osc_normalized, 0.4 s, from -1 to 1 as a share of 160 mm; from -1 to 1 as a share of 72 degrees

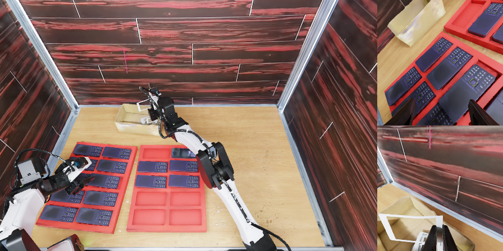R 620 99 156, 82 53 -21, 54 -84 -2, 6. L 282 325 126, 68 -42 -61, -70 -62 -35, 65. Camera -109 -79 879, 63 1 -77, 0 -100 -1

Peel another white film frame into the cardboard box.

[-0.001, 0.001, -0.173, -0.017, 0.034, -0.003, 1.00, 0.000, 0.000, 0.000, 0.000, 0.000, 0.000, -0.44]
